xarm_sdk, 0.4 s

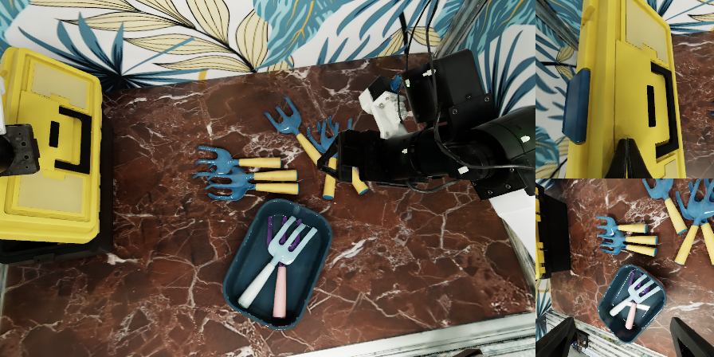R 350 -156 278, 34 46 -82, -1 -87 -49, 88. L 465 343 285, 61 14 -78, 2 -99 -16, 0. Camera 145 1 757, 39 -6 -92, -16 -99 0
right.set_servo_cartesian([350.1, -155.7, 278.0, -149.0, -16.7, -10.4])
right.set_gripper_position(822)
left.set_servo_cartesian([464.6, 342.9, 284.9, -168.3, -37.3, -6.2])
left.set_gripper_position(0)

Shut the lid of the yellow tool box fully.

right.set_servo_cartesian([350.1, -155.7, 278.0, -149.1, -16.7, -10.3])
right.set_gripper_position(833)
left.set_servo_cartesian([467.2, 389.8, 249.1, -174.6, -33.7, -2.3])
